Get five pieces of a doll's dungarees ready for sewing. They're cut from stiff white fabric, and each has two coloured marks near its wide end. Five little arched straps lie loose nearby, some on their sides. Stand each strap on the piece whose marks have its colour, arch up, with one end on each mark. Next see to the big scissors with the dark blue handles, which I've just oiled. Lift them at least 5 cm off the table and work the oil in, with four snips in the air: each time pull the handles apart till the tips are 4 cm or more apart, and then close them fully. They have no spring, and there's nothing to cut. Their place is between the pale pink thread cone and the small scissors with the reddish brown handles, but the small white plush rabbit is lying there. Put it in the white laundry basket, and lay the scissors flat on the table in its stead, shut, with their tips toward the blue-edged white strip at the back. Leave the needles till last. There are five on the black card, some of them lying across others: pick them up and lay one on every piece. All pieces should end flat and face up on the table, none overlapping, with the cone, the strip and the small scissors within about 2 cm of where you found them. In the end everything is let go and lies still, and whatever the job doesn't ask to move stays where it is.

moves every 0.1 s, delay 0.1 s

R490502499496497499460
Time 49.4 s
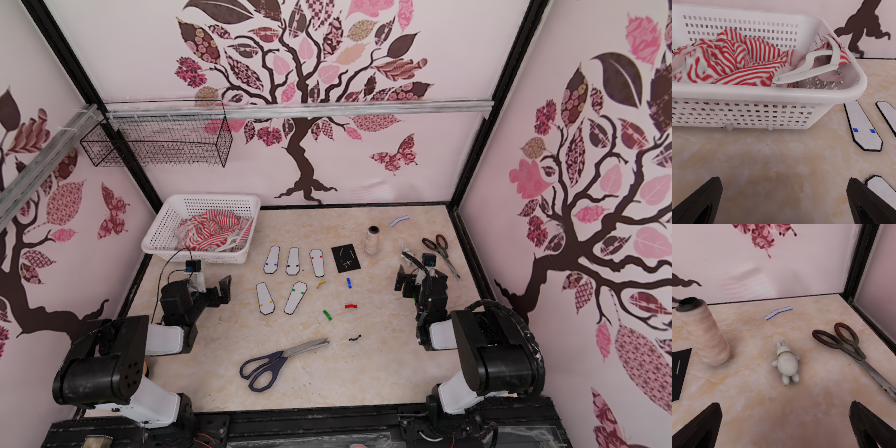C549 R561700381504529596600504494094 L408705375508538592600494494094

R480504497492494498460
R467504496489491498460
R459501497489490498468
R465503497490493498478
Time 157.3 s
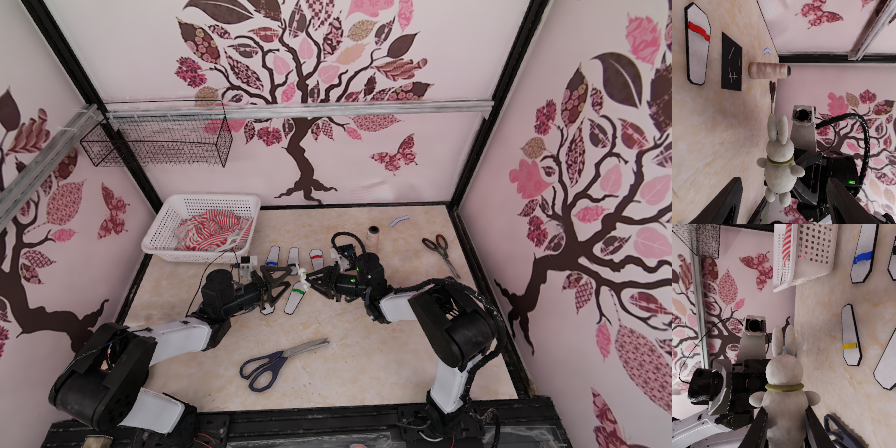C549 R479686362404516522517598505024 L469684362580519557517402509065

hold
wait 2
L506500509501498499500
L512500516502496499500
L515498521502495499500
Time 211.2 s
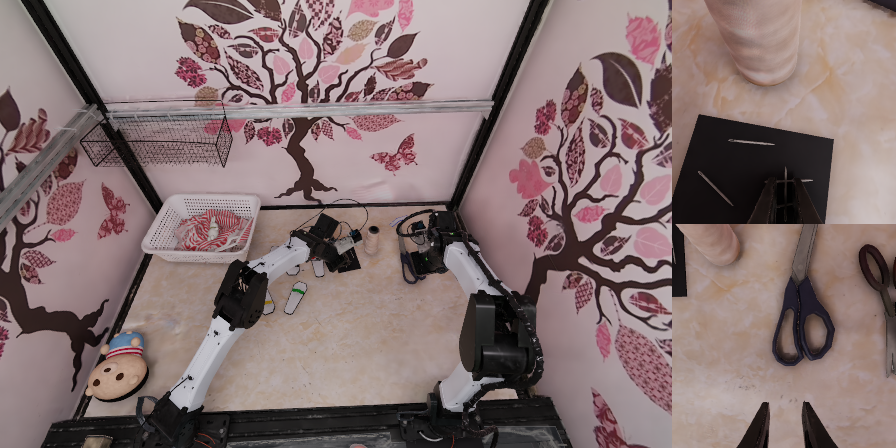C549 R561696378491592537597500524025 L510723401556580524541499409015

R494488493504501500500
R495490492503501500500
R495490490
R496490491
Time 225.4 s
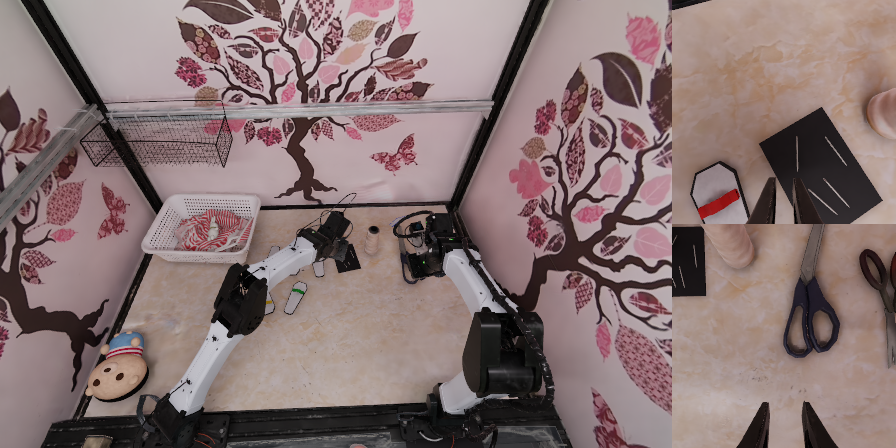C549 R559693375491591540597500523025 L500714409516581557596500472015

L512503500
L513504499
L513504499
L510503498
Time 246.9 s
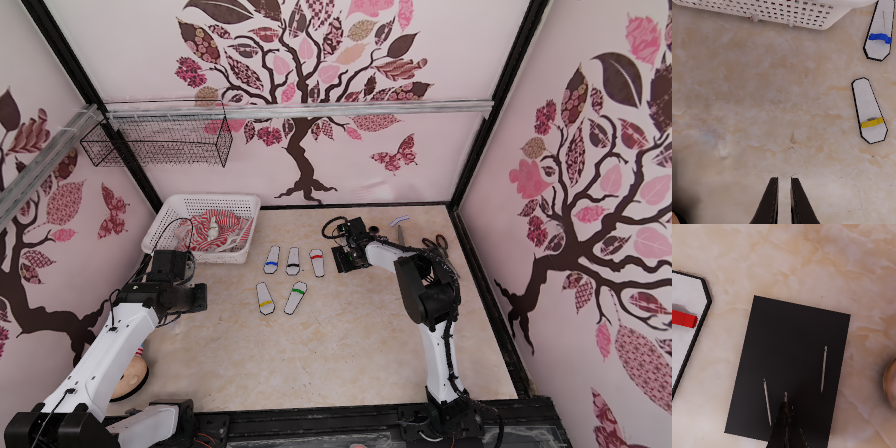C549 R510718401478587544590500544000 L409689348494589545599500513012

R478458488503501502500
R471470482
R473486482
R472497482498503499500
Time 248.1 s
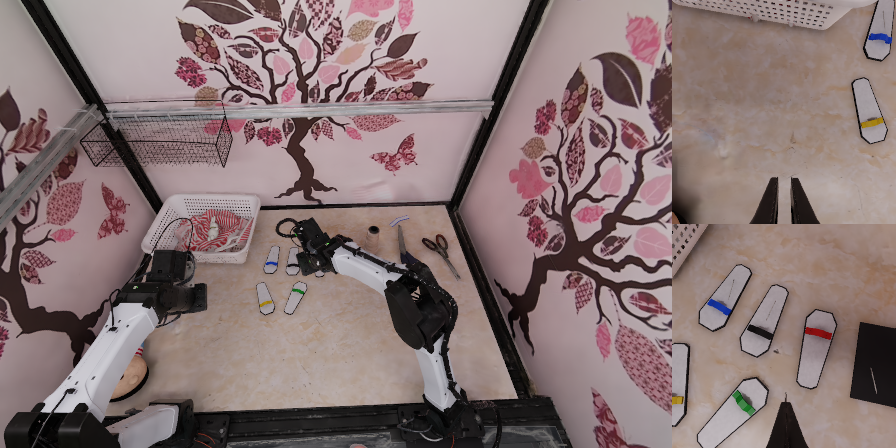C549 R477700385474584548590503544000 L409689348494589545599500513012

R471521488497505496500
R470519487497505497500
R473519490498505497500
R472523488497504496500
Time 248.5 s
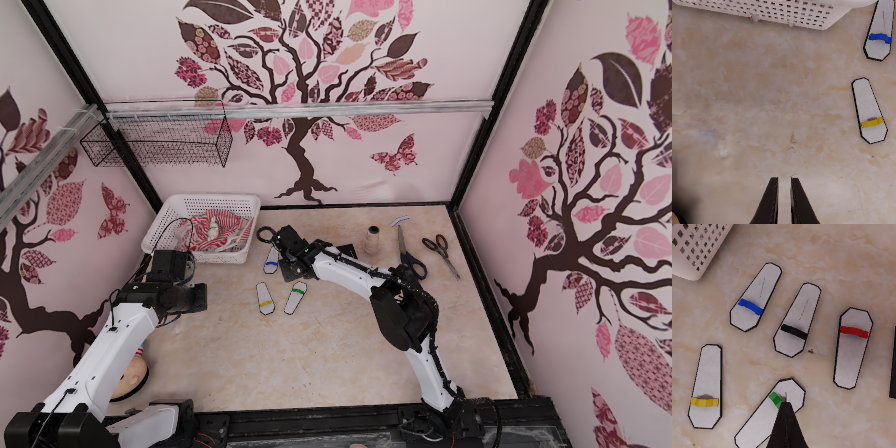C549 R465699379473584548590504543000 L409689348494589545599500513012

R472527487497504494500
R474528489497504494500
R474531486497504494500
R476532487497504493500
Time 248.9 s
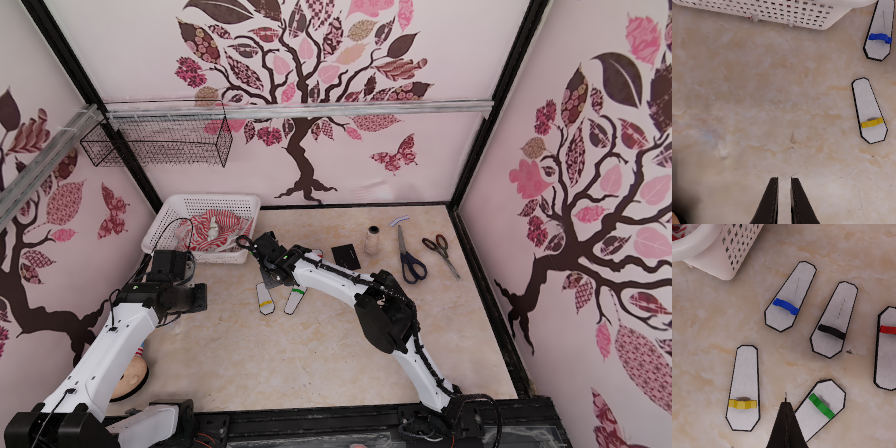C549 R454701373474585547590504543000 L409689348494589545599500513012

R478531490498504494500
R487529494498504494500
R494533498498504493500
R497534502498503493500
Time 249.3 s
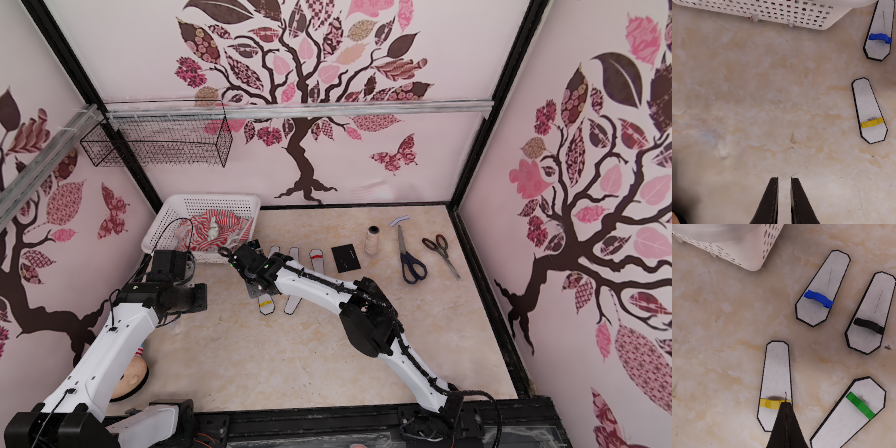C549 R446704368475585545591504542000 L409689348494589545599500513012

R496536504499503494500
R498536504499502494500
R499534503499502494500
R498530504499502495500
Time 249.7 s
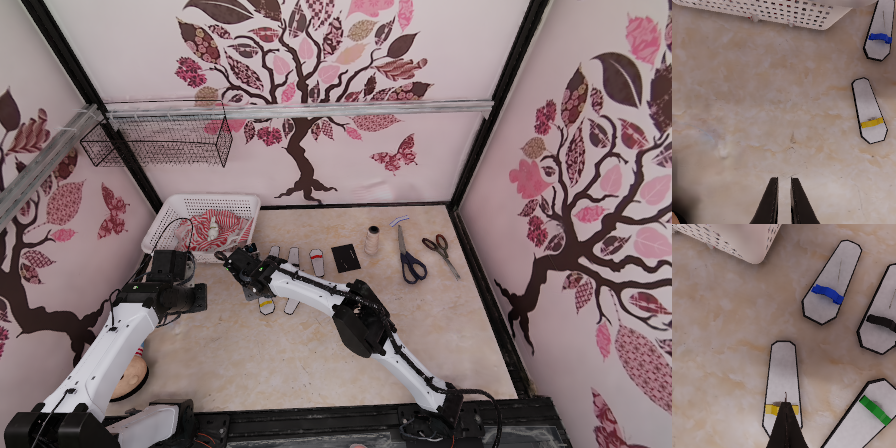C549 R444708369477586545591503541000 L409689348494589545599500513012

R498529503499502495500
R497530502499502495500
R498531502499501495500
R500530502500501495500
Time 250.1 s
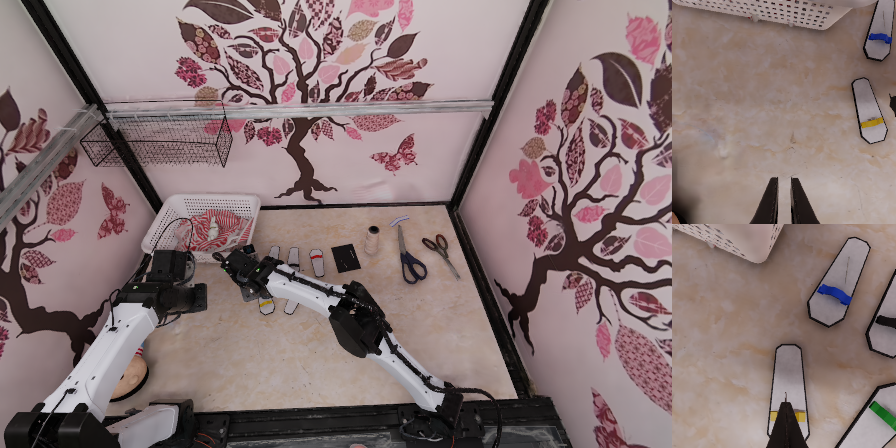C549 R441709369477586545591503540000 L409689348494589545599500513012

R503528502500501495500
R504525503500501495500
R504525504500501495500
R504525504500501495500
R504525503500501495500
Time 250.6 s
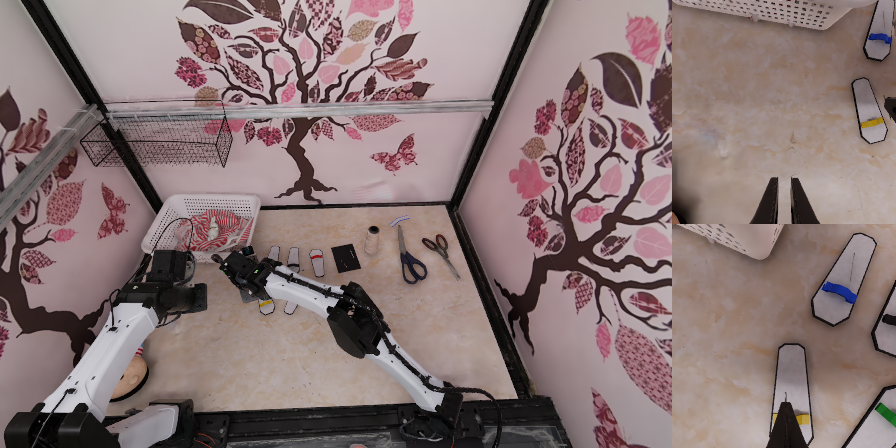C549 R441711369478587545592502540000 L409689348494589545599500513012

R503522503500501496500
R502515502
R500505502
hold
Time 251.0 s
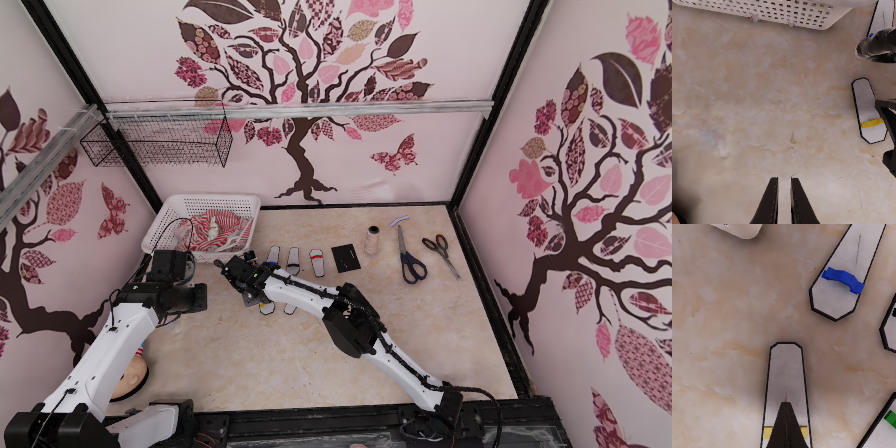C549 R442716370482587545592499540000 L409689348494589545599500513012

hold
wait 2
R500505501
R500508503
R499511503
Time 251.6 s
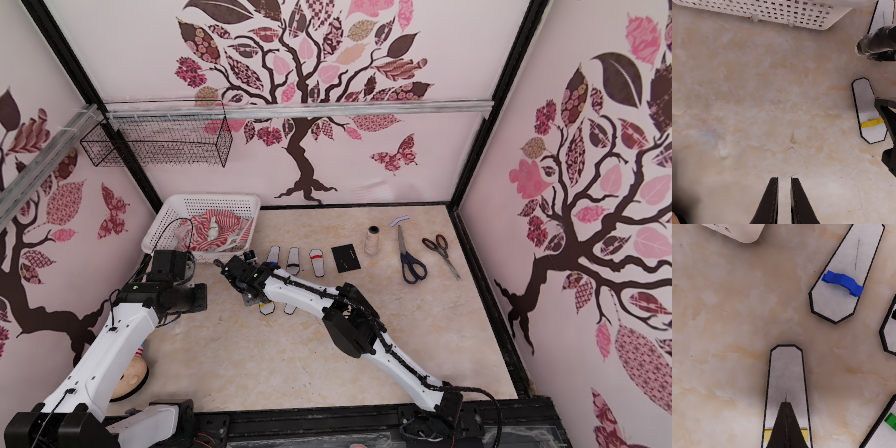C549 R442716370481587546592500539000 L409689348494589545599500513012

R499514502
R500515501
R500514502
R499512502
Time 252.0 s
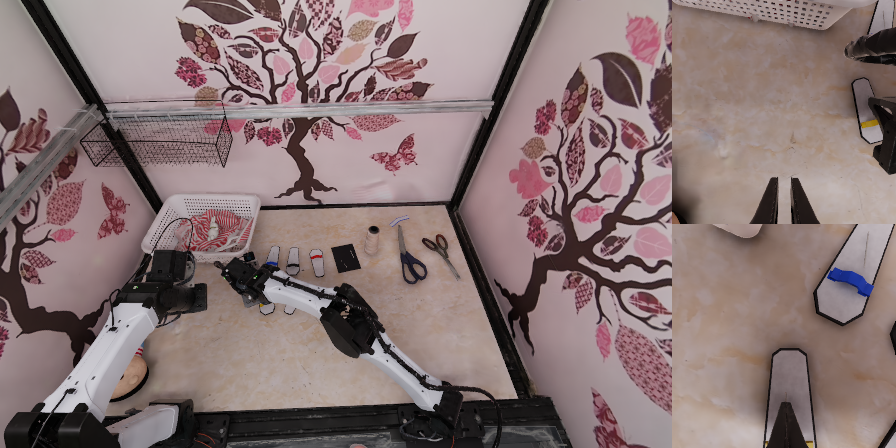C549 R441719371481587546592500539000 L409689348494589545599500513012

R500510502
R501509501
R502506501
R502504501
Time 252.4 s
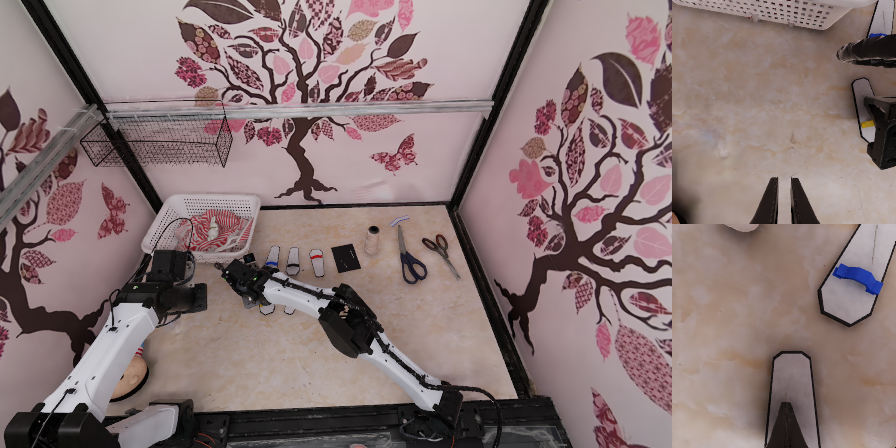C549 R441721371481587546592500539000 L409689348494589545599500513012

R502503501
R502504500
R503504500
R502504500
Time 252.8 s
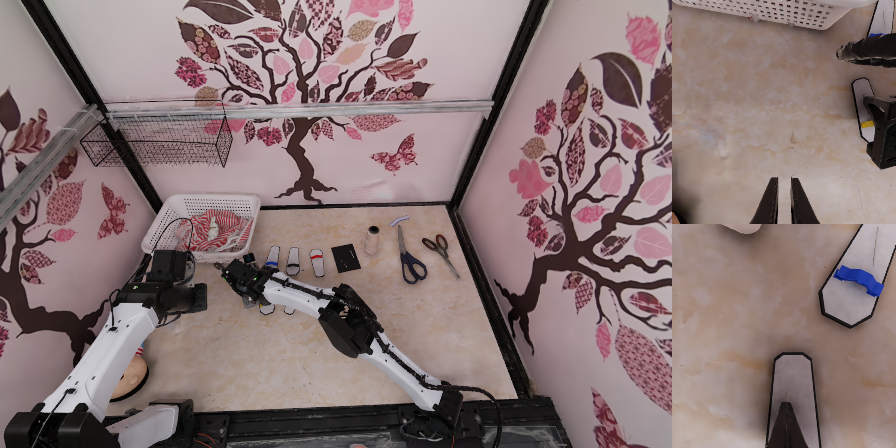C549 R441721371481587546592500540000 L409689348494589545599500513012

R502503500
hold
hold
hold
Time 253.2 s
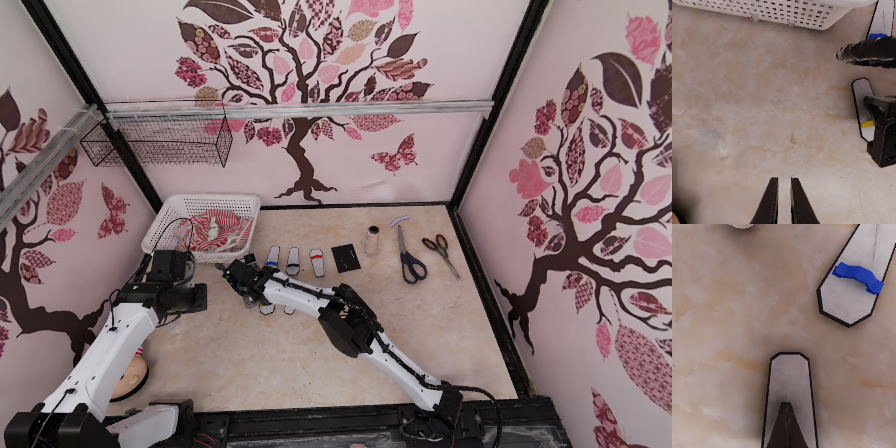C549 R441722371481587546592499540000 L409689348494589545599500513012

hold
hold
R500500499499500500516
R500500500499500500516
R500500500499500500512
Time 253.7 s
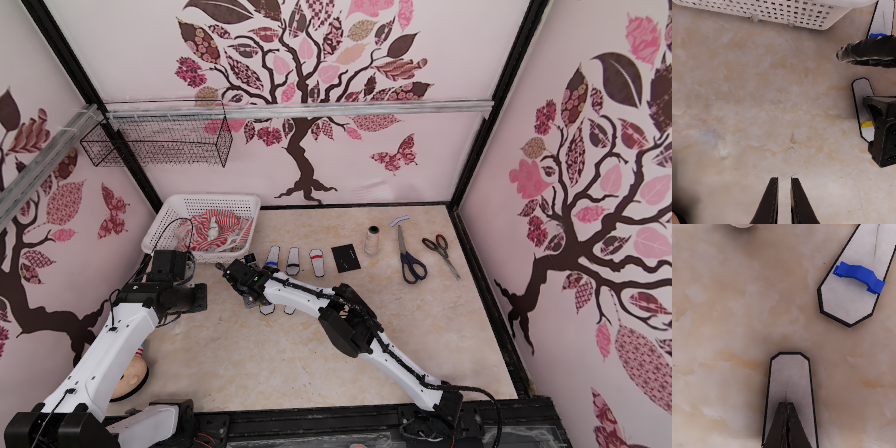C549 R441722371481587545592499540015 L409689348494589545599500513012

hold
R500498501
R500498500
hold
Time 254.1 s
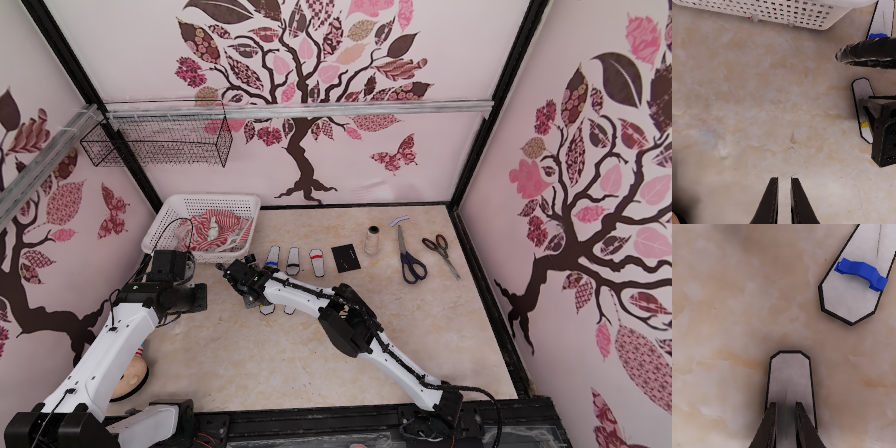C549 R441722371481588544592500540015 L409689348494589545599500513012

hold
R498484500502500502500
R496470500503500504500
R500457496503498504500
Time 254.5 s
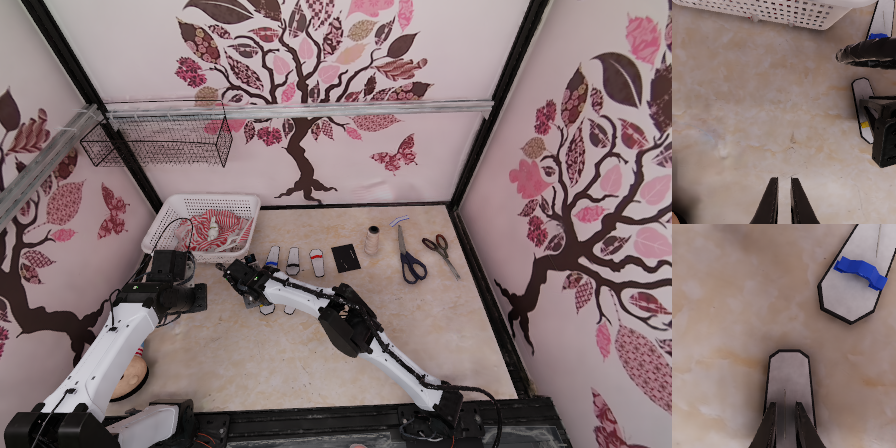C549 R442722371482588544592499540015 L409689348494589545599500513012

R504444492503497504500
R518435494503495504500
R531431498503494505500
R540445507503494504500
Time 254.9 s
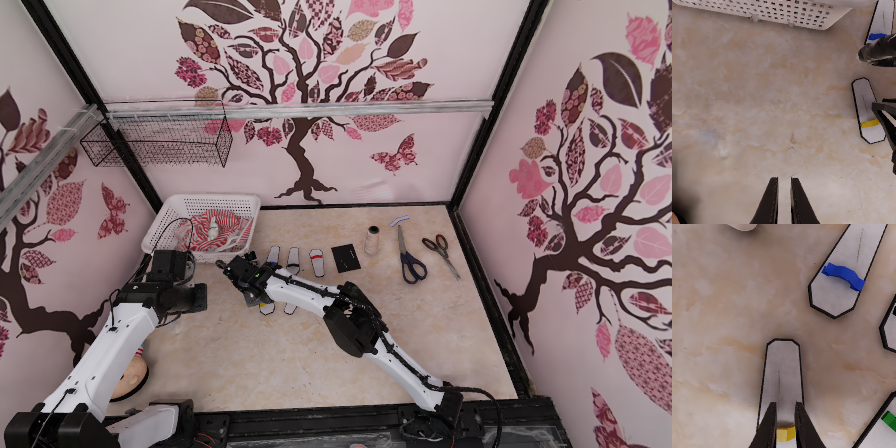C549 R447713368481588543590499543015 L409689348494589545599500513012

R540461517504495505500
R532476518504495505500
R529485516504494504500
R527484515504493505500
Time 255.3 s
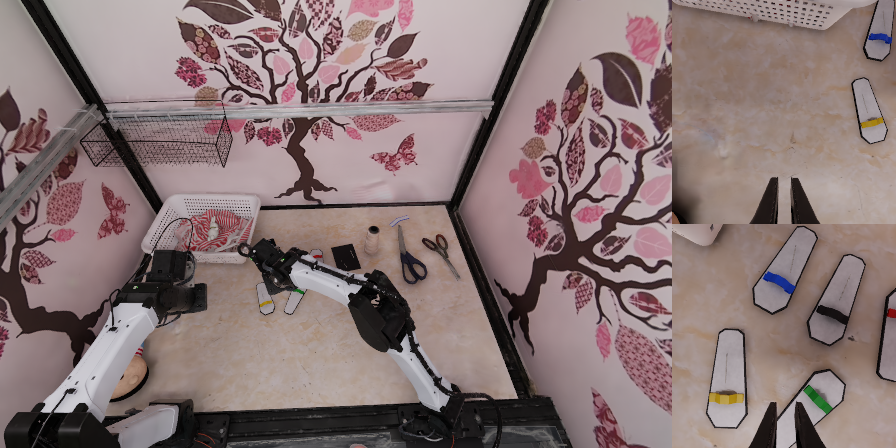C549 R462709374481589542590498544015 L409689348494589545599500513012

R523479514505493506500
R525474517506493507500
R526473519507493507500
R524476516506493506500
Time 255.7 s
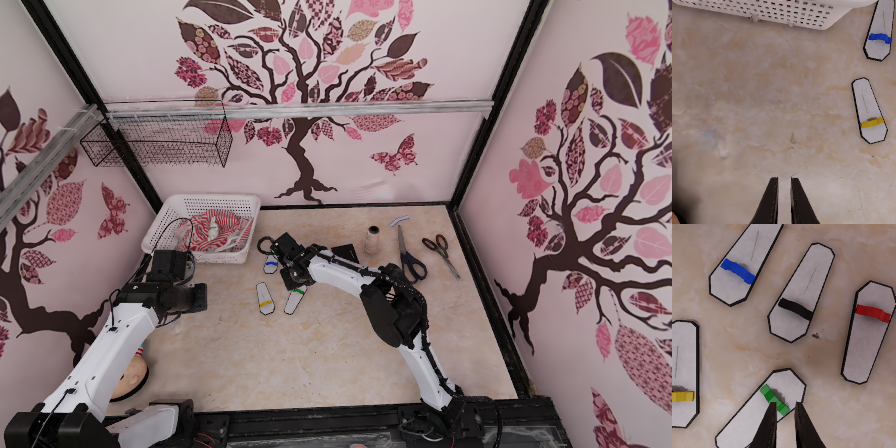C549 R473710379479589540588499548015 L409689348494589545599500513012

R526478517506493506500
R527480517506492505500
R525480514506492505500
R527481515506492505500
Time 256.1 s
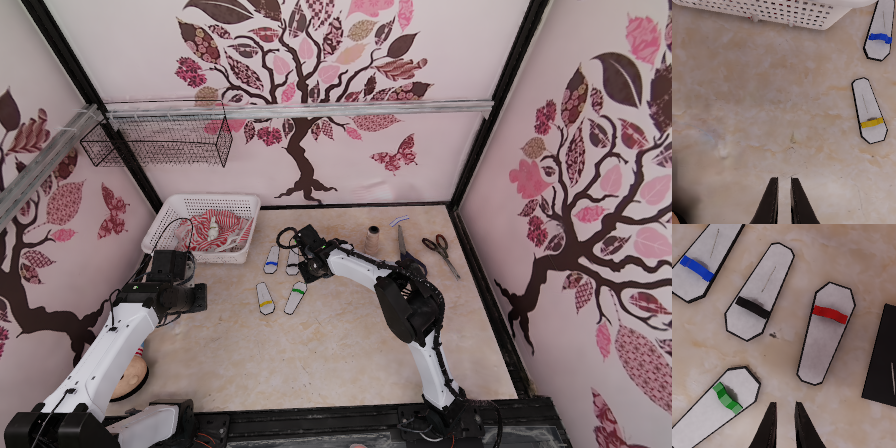C549 R485710385478589540586499550015 L409689348494589545599500513012

R528483515506492505500
R526484513505492504500
R527487515505494504500
R525488514505494504500
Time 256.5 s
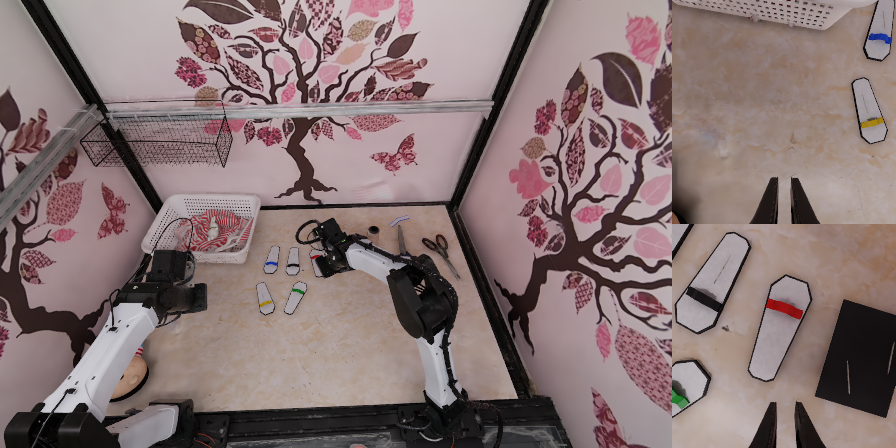C549 R496712390477589538585499553015 L409689348494589545599500513012

R523489512505495504500
R514486508505495503500
R507488508505496503500
R502491507505496504500
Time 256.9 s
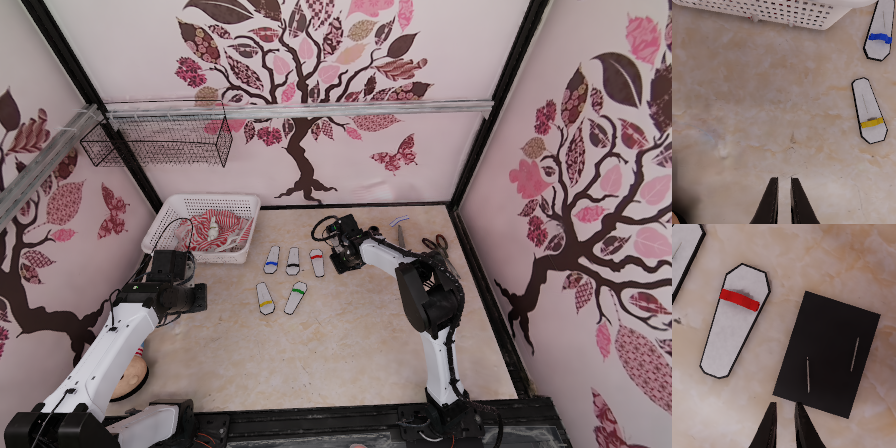C549 R505714394476590538584499554015 L409689348494589545599500513012

R501495507505496504500
R502498507504497503500
R503501506503498502500
R501503504502498502500
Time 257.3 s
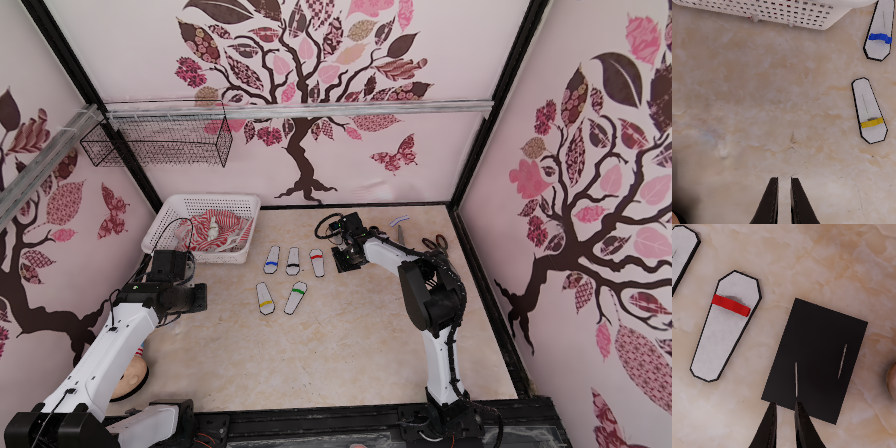C549 R506713397475588540583499555015 L409689348494589545599500513012

R500506503501498502500
R501508503
R501508503
R500505503
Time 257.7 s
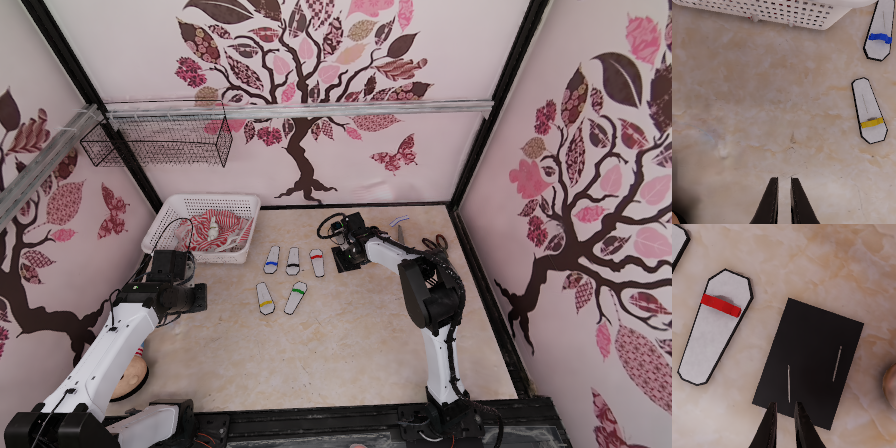C549 R508715398474588539583500555015 L409689348494589545599500513012

R498502501502498502500
R496500500502498502500
R496500499502498502500
R496500498
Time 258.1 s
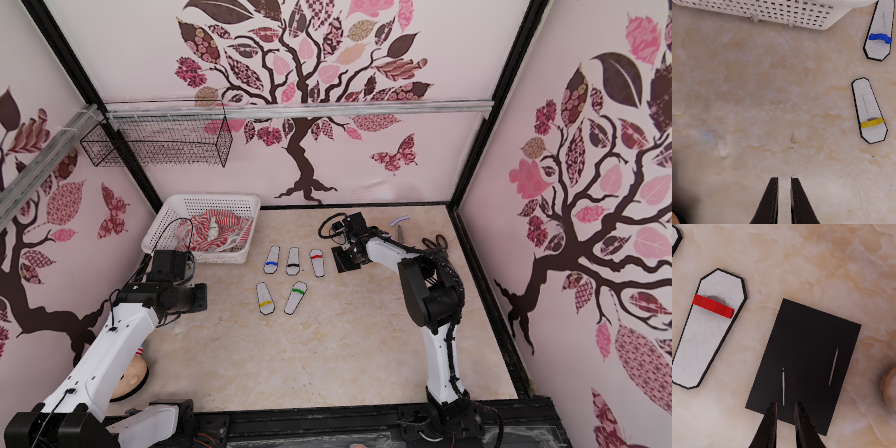C549 R508716399474588540583499556015 L409689348494589545599500513012

R497501498
R497500498
R497497500
R497496500
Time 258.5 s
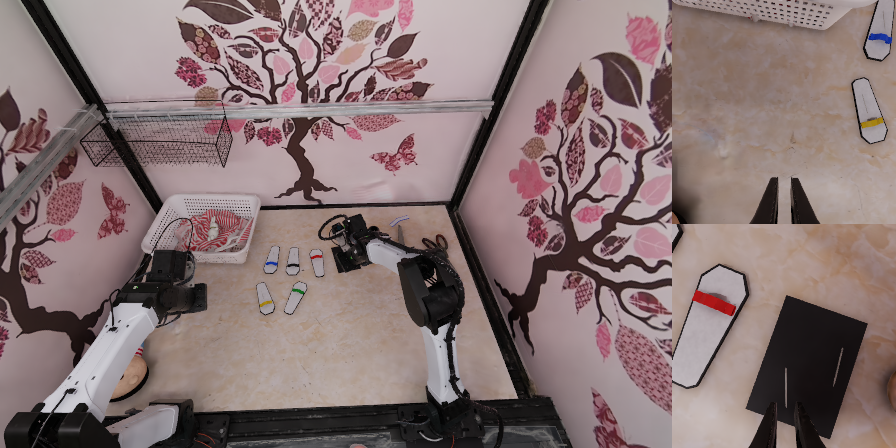C549 R508717398473588539583500556015 L409689348494589545599500513012

R498496500
R499497499
R499496500
R500496500
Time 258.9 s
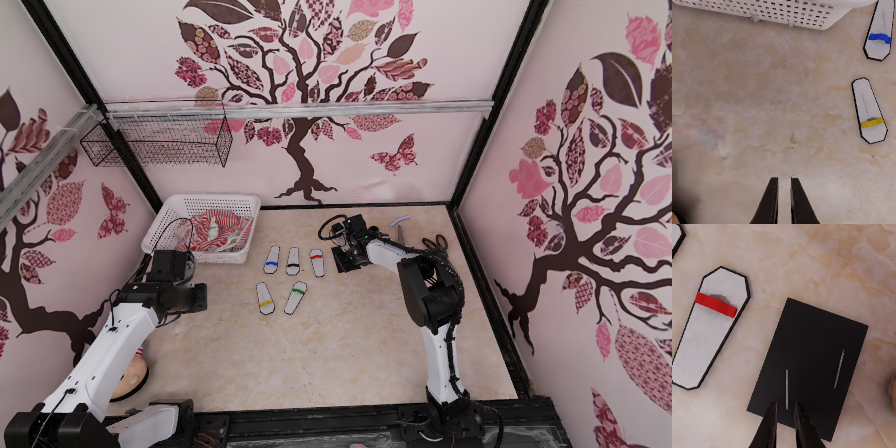C549 R507717398472588540582500557015 L409689348494589545599500513012

R500496500
R500496500
R500496500
R500496500
R500496500
R500496500
R500497500
R500498500
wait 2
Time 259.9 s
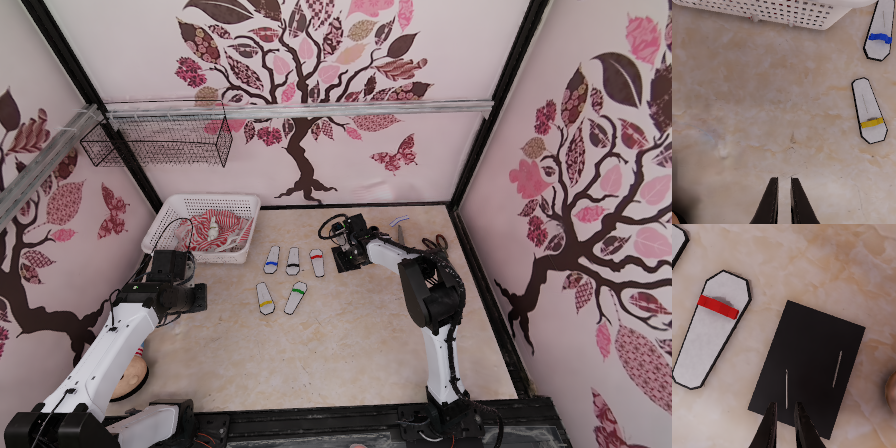C549 R507716398472587540582500557015 L409689348494589545599500513012

hold
R499506501
R498511502
R497514503
R498515503
R499518503
R498522502
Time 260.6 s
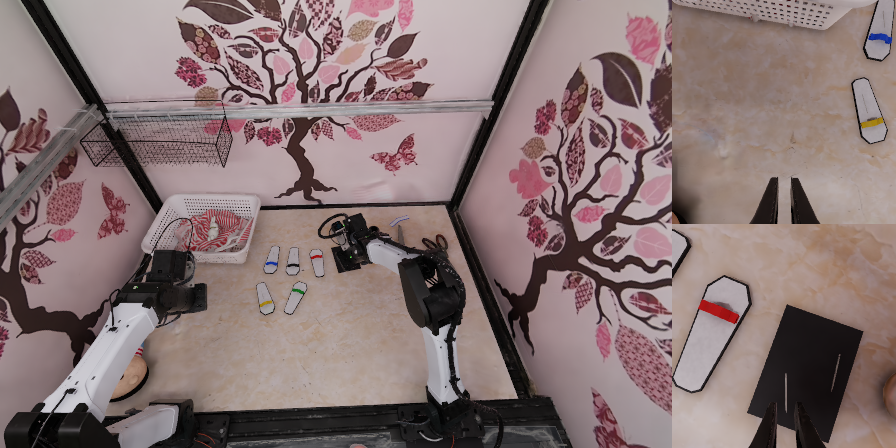C549 R507716399471586542582500557015 L409689348494589545599500513012

R498525502
R498528502497500499500
R498531501496500498500
R498528500496500498500
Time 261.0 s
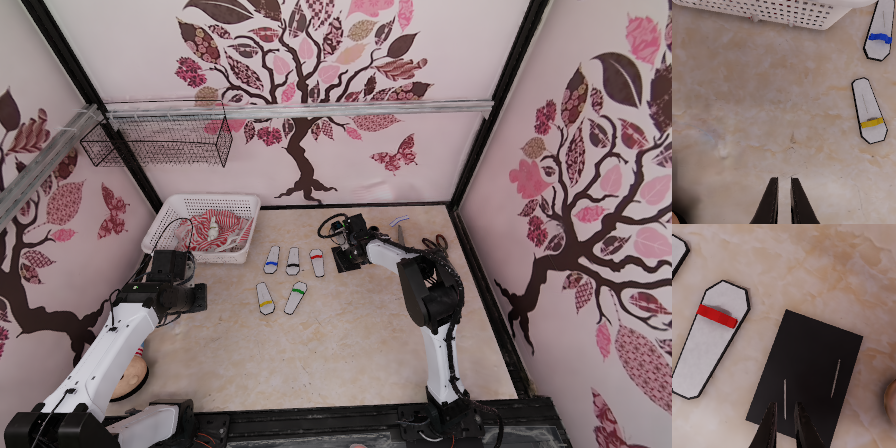C549 R507717400471586542582500557015 L409689348494589545599500513012

R498523500497500499500
R498519501
R498517501
R498518500
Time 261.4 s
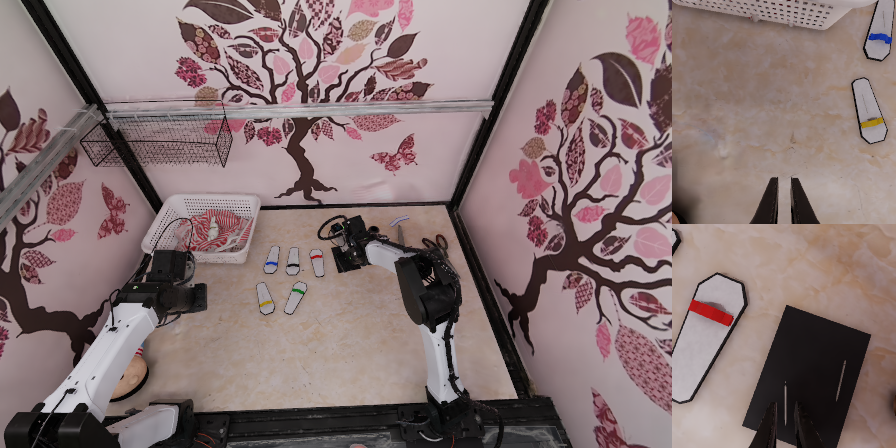C549 R507719400471586542582500557015 L409689348494589545599500513012

R499518499
R499516499
R499511499
R499504500
